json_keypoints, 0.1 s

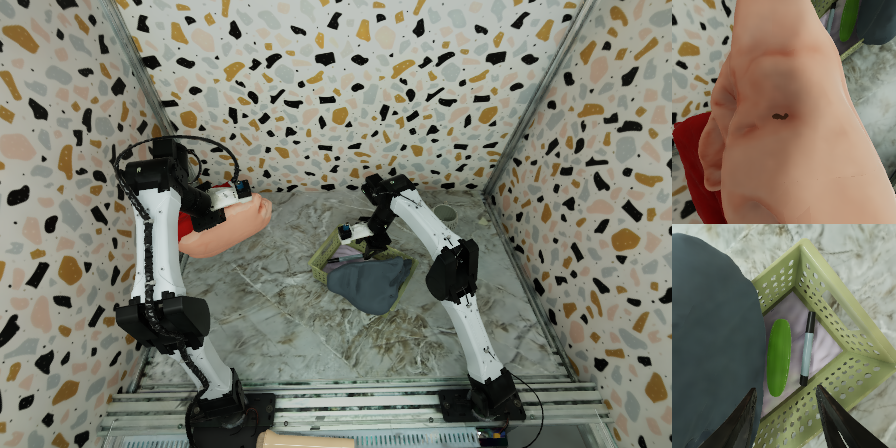R 399 -34 119, -14 35 -93, 95 31 -2, 60. L 371 324 309, 41 -25 -88, -88 -35 -31, 4. Camera -125 62 875, 64 -2 -77, -2 -100 0
{"right": {"points": [416.1, -75.8, 229.9, 361.3, -46.0, 119.8, 437.3, -21.0, 117.9]}, "left": {"points": [321.9, 354.2, 414.2, 360.9, 319.9, 305.3, 382.0, 328.4, 312.9]}}

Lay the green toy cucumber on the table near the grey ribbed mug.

{"right": {"points": [413.1, -54.1, 192.8, 348.3, -27.8, 87.4, 424.3, -5.8, 76.4]}, "left": {"points": [321.9, 354.1, 414.2, 362.6, 320.5, 306.0, 380.2, 327.6, 312.2]}}
